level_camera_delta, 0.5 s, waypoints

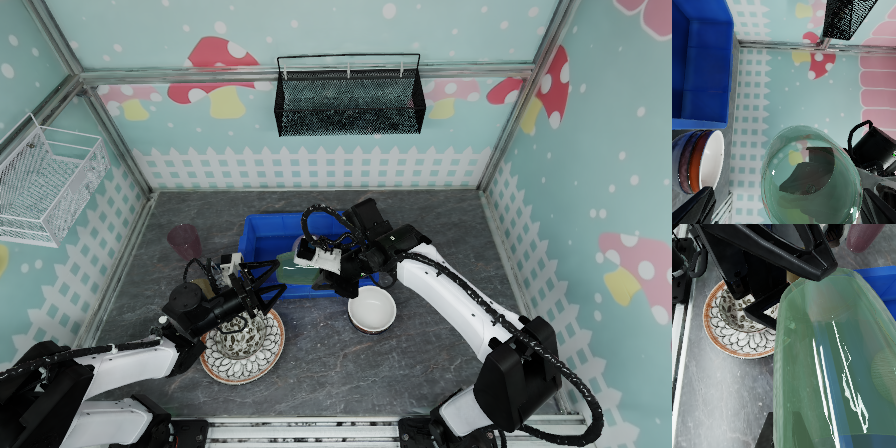R -38 660 381, -71 71 4, 6 0 100, 10. L -128 669 400, 83 -2 56, -4 -100 1, 88. Camera 884, 0 77 64, 100 0 0

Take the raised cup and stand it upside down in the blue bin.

R500500500500500500490 L511486508502500497501
